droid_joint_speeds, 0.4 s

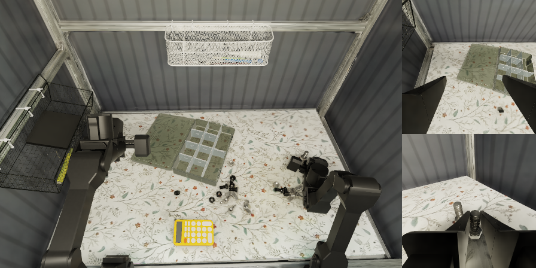R joints -8 117 27 74 17 10, 412 -414 50, 87 -42 -26, -45 -89 -8, 13. L joints -1 69 74 -45 0 0, 349 297 292, 76 -2 -65, -2 -100 1, 86. Camera -116 66 887, 63 -1 -77, -2 -100 0

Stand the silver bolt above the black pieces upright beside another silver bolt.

[0.03, 0.23, 0.01, 0.34, 0.06, -0.17, 1.00, 0.00, 0.00, 0.00, 0.00, 0.00, 0.00, 0.00]
